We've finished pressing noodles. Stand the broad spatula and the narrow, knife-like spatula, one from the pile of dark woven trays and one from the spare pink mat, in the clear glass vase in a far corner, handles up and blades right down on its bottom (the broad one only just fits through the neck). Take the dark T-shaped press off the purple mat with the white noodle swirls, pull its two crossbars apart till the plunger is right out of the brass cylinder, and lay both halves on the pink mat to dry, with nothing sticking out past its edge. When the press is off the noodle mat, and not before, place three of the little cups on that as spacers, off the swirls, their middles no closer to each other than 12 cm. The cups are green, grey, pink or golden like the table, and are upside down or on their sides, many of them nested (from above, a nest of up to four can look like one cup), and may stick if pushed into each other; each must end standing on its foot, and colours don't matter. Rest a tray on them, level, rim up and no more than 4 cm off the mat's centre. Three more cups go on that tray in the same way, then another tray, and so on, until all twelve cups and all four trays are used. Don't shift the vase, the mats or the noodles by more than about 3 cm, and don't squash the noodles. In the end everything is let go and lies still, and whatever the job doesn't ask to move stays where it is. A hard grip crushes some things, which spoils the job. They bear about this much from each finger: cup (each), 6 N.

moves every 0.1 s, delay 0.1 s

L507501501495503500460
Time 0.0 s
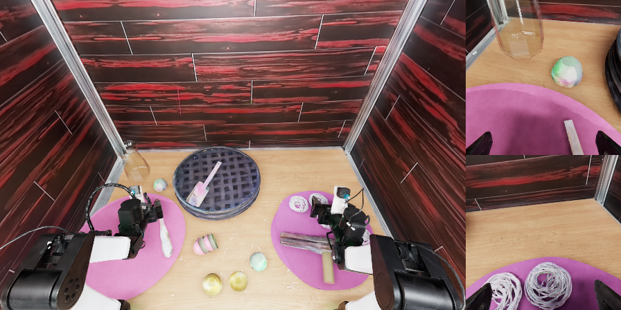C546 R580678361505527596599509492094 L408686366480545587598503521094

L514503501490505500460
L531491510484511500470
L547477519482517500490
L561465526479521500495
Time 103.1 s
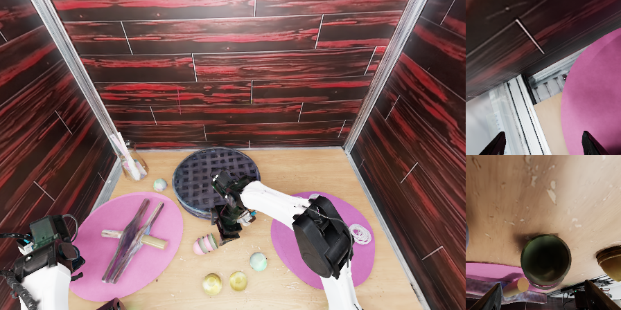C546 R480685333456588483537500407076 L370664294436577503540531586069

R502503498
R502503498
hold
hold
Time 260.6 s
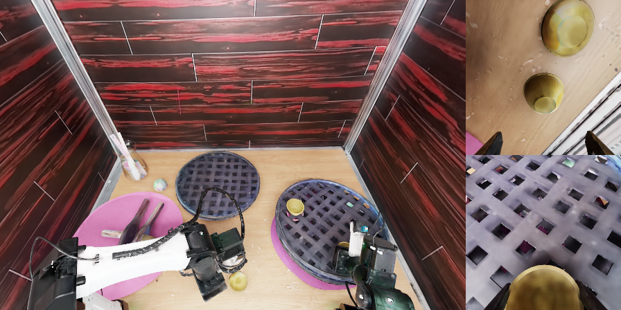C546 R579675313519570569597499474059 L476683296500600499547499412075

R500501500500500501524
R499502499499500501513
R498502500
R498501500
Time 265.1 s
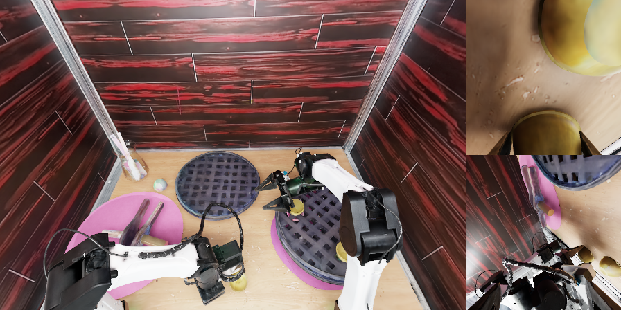C546 R517658349407535487538586465077 L475698296498600498548499412059

L514452517510492485500
L523450533518485473500
L533449548525480463500
L540450560530475453500
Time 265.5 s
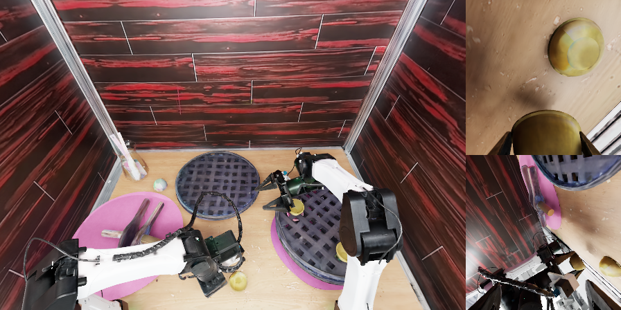C546 R517658349407535487538586465077 L480685302518598510556499417059

L543451566532473448500
L545446569532473443500
L548435571533474438500
L547427571534475434500
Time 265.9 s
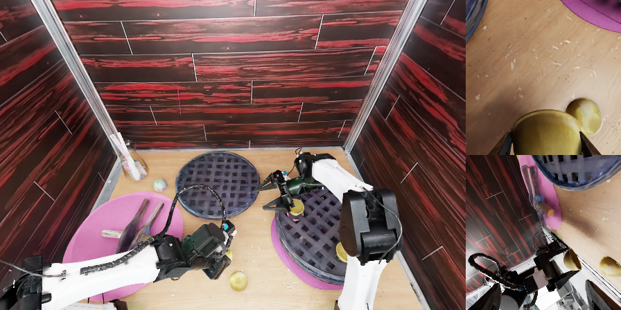C546 R517658349407535487538586465077 L488681318549577540572489432059

L545419569535476431500
L542425566532479433500
L537434564530481435500
L533440560526484444500
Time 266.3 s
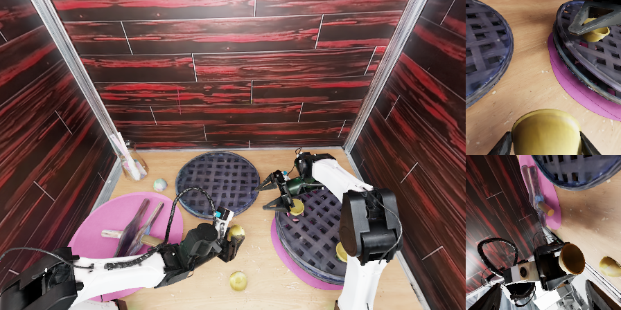C546 R517658349407535487538586465077 L498675331565546560575472440059

L531443557524487450500
L524442545521490460500
L518434533518494468500
L509431517515496475500
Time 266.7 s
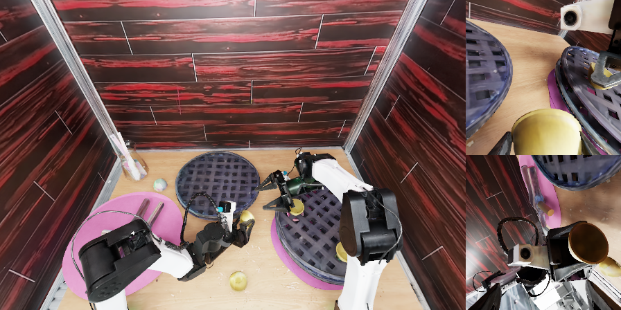C546 R517658349407536487538586465077 L508675345567518572571456445058

L504443510512498481500
L501460505508498487500
L500467504507498490500
L500469504506498490500
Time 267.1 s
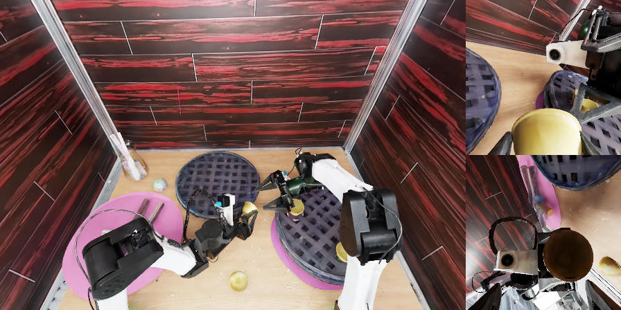C546 R517658349407536487538586466077 L509669347567509573568453443058

L500469504506498491500
L500471503506499492500
L500477502505499493500
L499484501503500495500
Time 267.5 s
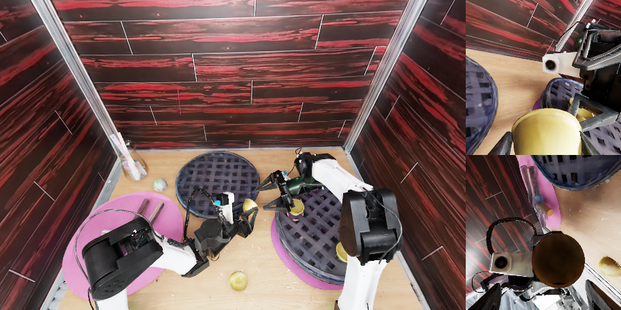C546 R517658349408536487538586466077 L509664348567502574565451442058

L499491500502500498500
L500496500
hold
L500502500
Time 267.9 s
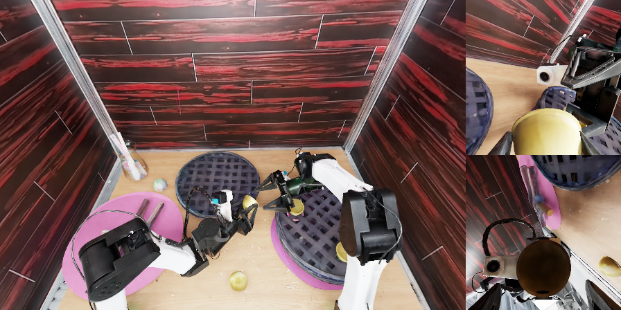C546 R517658349408536487538586466077 L509660348567498575564450442058

L500504500
L500504500
L500504499
L501504499
L501504499
L500504499
L500504499
L500503499
L500503500
L500503500
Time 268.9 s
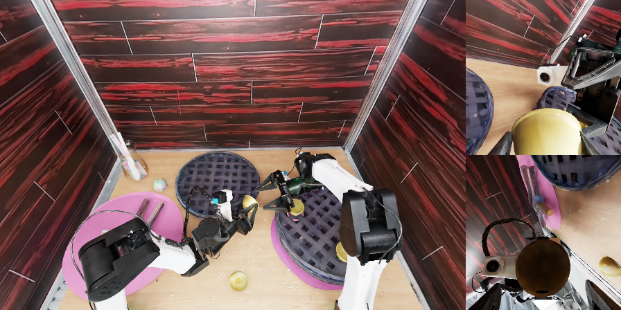C546 R517658349408536487538586466077 L509661348567499575564450442058

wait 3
R496501501
R492502503499501500500
R484505502
R477507499
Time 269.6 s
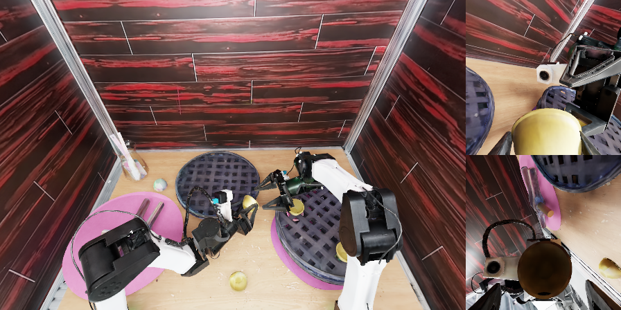C546 R515659350407536488538586466077 L509661348567499575565451442058

R475508495499500500500
R476504495
R483498497
R488494498503501501500
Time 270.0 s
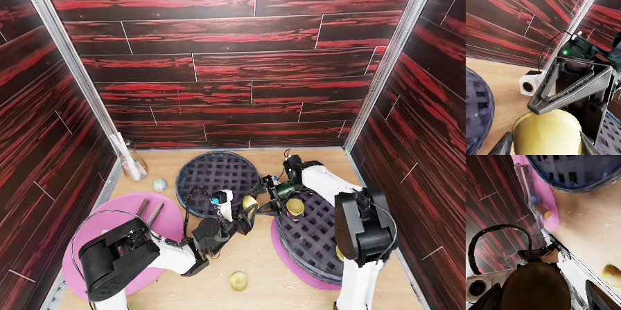C546 R508664348408536485539585464077 L509661348567499575565451442058

R493491500503501501500
R496492499
R498492498
R499492497
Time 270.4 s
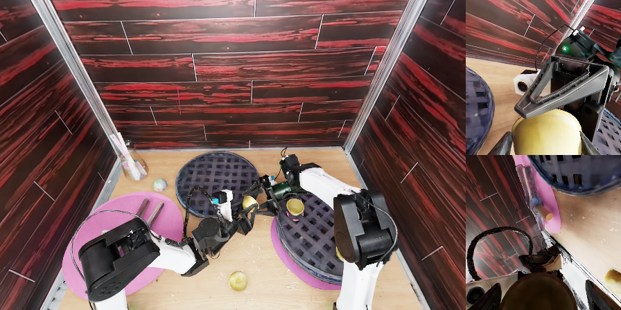C546 R506664349408536486538585465077 L509661348567499575565451442058

R499492496
R499492496
R499493497501500500479
R499495498501500500479
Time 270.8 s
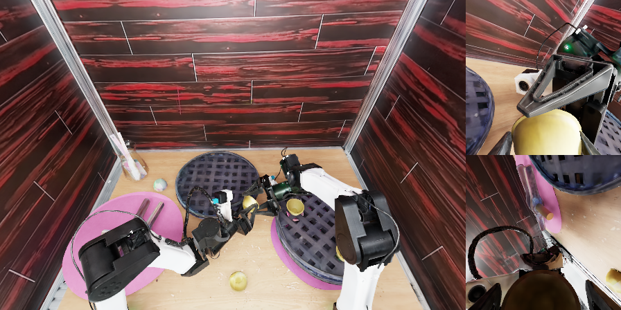C546 R506662348408536486538586466067 L509661348567499575565451442058

R500499499500500500489
L500502499
L500502499
L500502499
L501502499
L501502499
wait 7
L500501500499500500517
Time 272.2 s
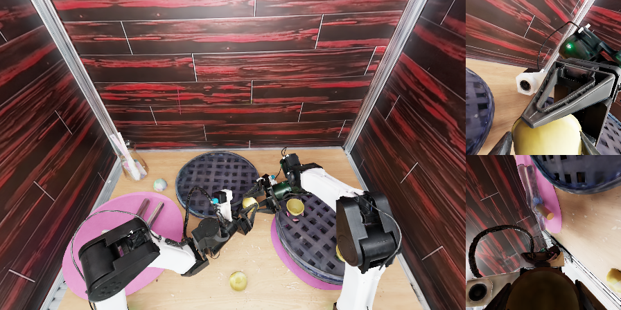C546 R506662348408536487539586466058 L509661348566499575565451442058

L499501500499500500518
L499500499500500499510
R501501500500499500500 L498497499
R507502505502499499500 L494497493500500500500
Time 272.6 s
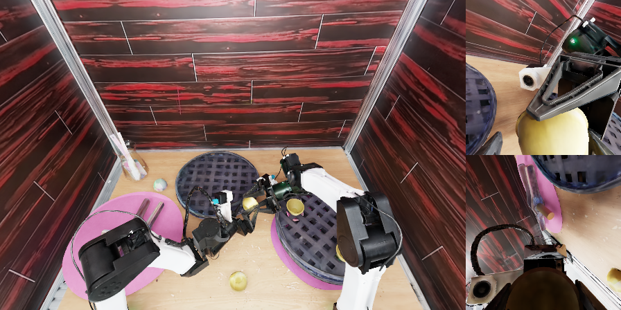C546 R506662348408536487539586466058 L508662348566501575566451442076

R513502510504500498500 L490498488500500501500
R529497519512503494500 L479503480495501514500
R545495525518506489500 L469507475490502526500
R566493525528510480500 L459498472484505540500
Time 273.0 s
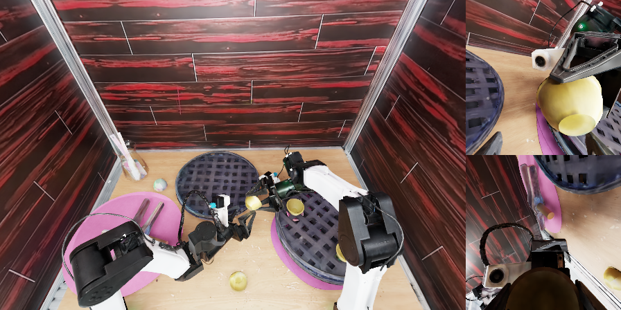C546 R512660350408539491540587471058 L503665343567513574570456444076

R579487520536512474500 L453497471478507550500
R590486517541513467500 L453497475475508552500
R597495515541514463500 L451497479472508553500
R601508517536515458500 L456497481474507545500
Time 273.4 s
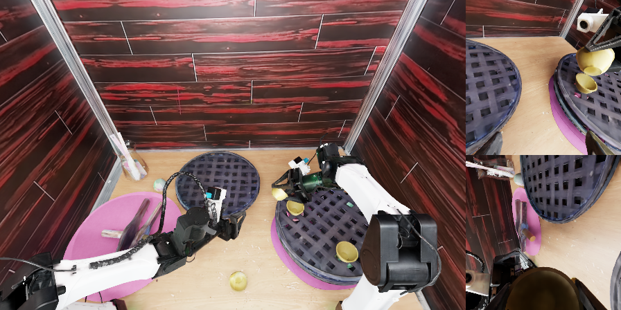C546 R538652354422558523558581495058 L495656339560543567579475445076

R604515520533516454500 L461492483479505535500
R607513523530516451500 L470498483485504523500
R610508524529516449500 L479510484490503515500
R609509525526515449500 L485513488493502509500
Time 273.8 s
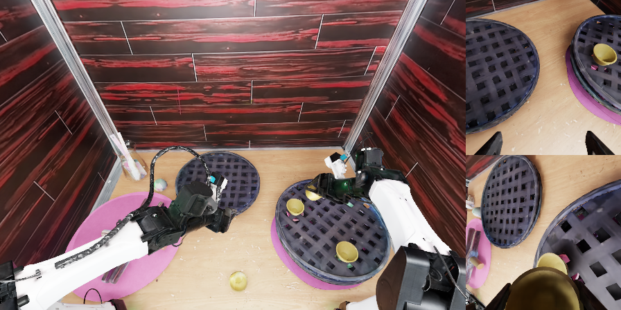C546 R567655355456573552586551501058 L487653336548567557582489444076

R608511524523516449500 L492502495497501504500
R592519522518514457500 L496495499
R579523520515513464500 L498493501
R556523517511509474500 L499491503
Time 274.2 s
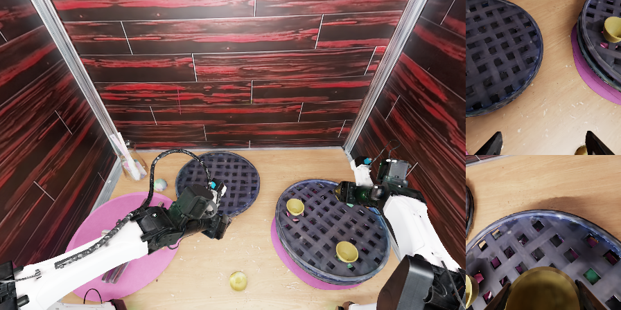C546 R592664356492575566599516494058 L485656334545572553582491443076

R540523515509507481500 L501490503502499498500
R528519514507505487500 L501490503502499498500
R522519512505504491500 L501493501
R520515511504504493500 L501496500
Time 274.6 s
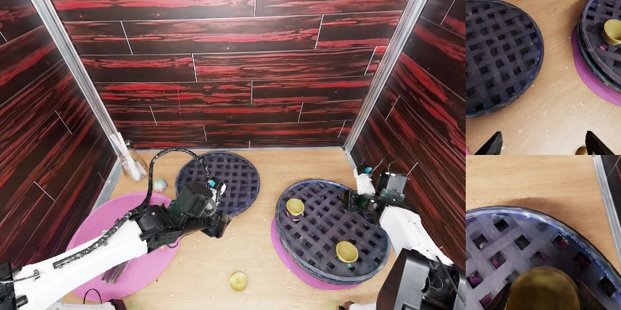C546 R597672357501573569600505493058 L485654335546571554582490443076

R518512510503504494500 L500498500
R517509508503504494500
R516507507502504495500
R516505506501505495500
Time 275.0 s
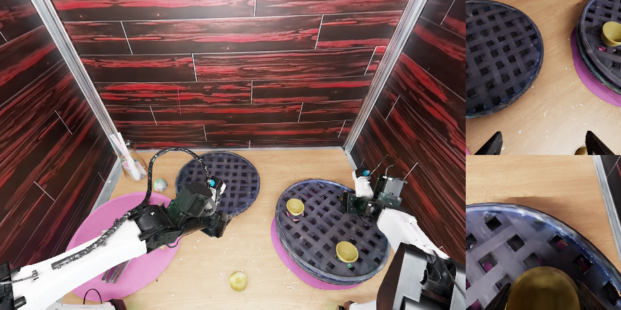C546 R598675358502572570600504493058 L485654335546571554582490443076

R516504506501505495500
R515504506501505495500
R515504506501504496500
R514504506501504496500
